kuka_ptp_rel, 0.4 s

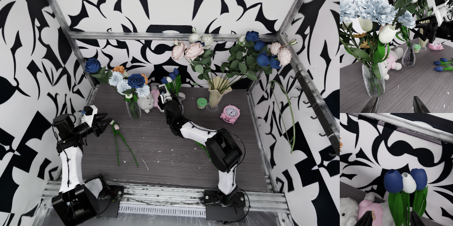R joints 43 108 73 35 31 -16, 466 9 279, 98 20 -2, 20 -93 30, 42. L joints 29 55 42 -13 68 25, 287 280 278, 72 -67 -18, -68 -74 2, 38. Camera -164 -40 997, 56 3 -83, 5 -100 0

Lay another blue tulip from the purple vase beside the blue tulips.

R: PTP_REL {A1 -0.59, A2 0.76, A3 -1.00, A4 1.30, A5 -1.06, A6 -0.26}
R: GRIP(36.1)
L: PTP_REL {A1 -0.01, A2 0.05, A3 -0.03, A4 0.40, A5 0.26, A6 0.15}
L: GRIP(38.1)
